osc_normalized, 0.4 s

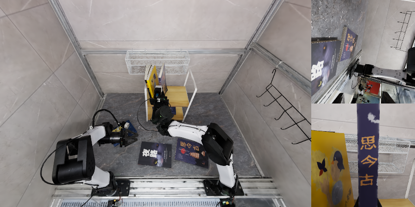R 439 30 346, 96 -15 25, -17 -98 7, 12. L 235 182 148, 12 -97 -22, 18 -20 96, 44. Camera -50 65 801, 65 0 -76, 0 -100 0

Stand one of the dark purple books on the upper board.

[0.059, 0.038, -0.053, 0.001, 0.006, -0.013, 1.00, 0.000, 0.000, 0.000, 0.000, 0.000, 0.000, 0.06]
